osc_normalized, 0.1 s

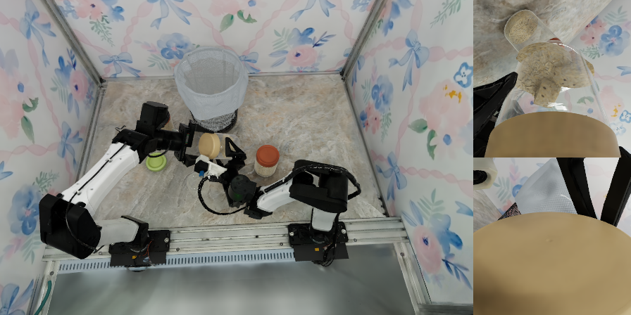R 248 16 193, 97 24 6, 10 -60 80, 84. L 243 60 223, 10 -88 -47, 70 -27 66, 86. Camera -181 -6 938, 47 -3 -88, -5 -100 1

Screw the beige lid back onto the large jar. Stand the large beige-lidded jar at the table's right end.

[0.000, 0.000, 0.000, 0.000, 0.000, 0.000, -0.51, 0.002, 0.000, -0.001, 0.034, -0.082, -0.070, -0.58]
